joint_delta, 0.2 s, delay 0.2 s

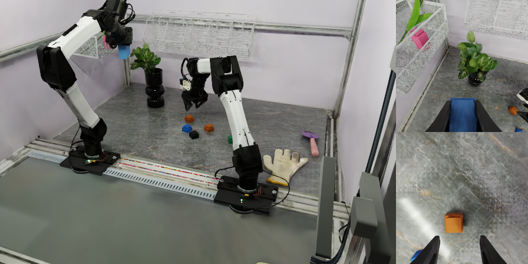R joints 39 132 115 -51 -4 -13, 409 48 72, 25 30 -92, 79 -61 1, 52. L joints -12 66 88 -57 -26 -15, 317 310 372, 81 25 -53, 29 -96 -2, 31. Camera -901 -447 735, 82 29 -49, 33 -94 0

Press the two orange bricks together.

R505517492516493492501 L644546630482673616483
